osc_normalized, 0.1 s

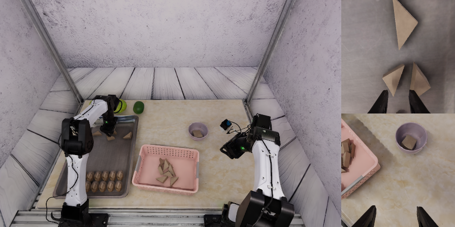R 266 -312 190, 43 37 -82, 64 -77 -1, 54. L 445 286 45, -3 16 -99, 99 -11 -5, 26. Camera -166 -79 887, 67 2 -74, 1 -100 -2

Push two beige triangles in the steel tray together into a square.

[0.000, 0.000, 0.000, 0.000, 0.000, 0.000, -0.29, 0.011, 0.008, -0.028, 0.000, -0.005, -0.042, -0.58]
